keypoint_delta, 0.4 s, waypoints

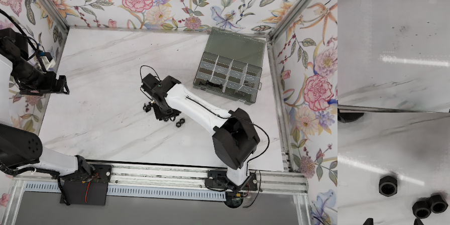R -3 720 222, 2 100 -3, 96 -1 28, 38. L -424 594 272, 0 100 -1, 100 0 5, 95. Camera 792, 0 95 31, 100 0 0

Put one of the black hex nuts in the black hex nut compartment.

R493524502485499509495502508 L500500500
